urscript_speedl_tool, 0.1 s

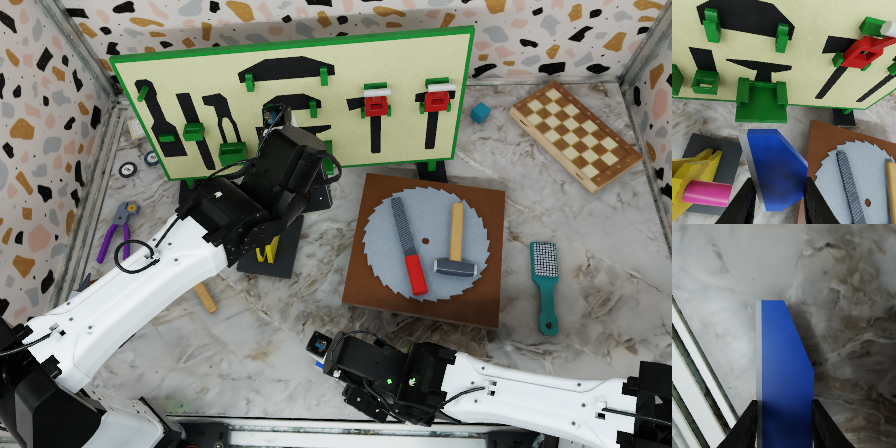R -8 806 121, -31 93 17, 47 -1 88, 39. L -83 631 389, 16 71 69, 97 -24 2, 33. Camera 860, -5 90 44, 100 6 0

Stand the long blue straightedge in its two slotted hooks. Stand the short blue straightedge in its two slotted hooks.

speedl(in_tool([0.000, 0.000, 0.000, 0.00, 0.00, 0.00]), a=5) # right
rq_move(255) # right
speedl(in_tool([0.124, 0.026, 0.079, -0.40, 0.50, -1.53]), a=5) # left
rq_move(255) # left
